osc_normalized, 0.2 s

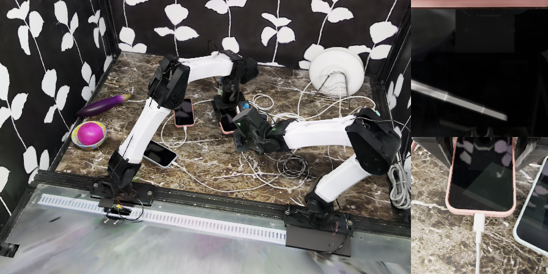R 205 -51 120, 69 35 -64, 45 -89 1, 33. L 339 12 61, -1 1 -100, 40 -91 -2, 75. Camera -642 -85 1025, 67 12 -74, 17 -98 -1

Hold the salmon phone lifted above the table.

[-0.001, -0.005, -0.002, 0.014, -0.010, -0.037, 0.26, 0.001, -0.002, 0.001, 0.000, 0.000, 0.000, 0.25]
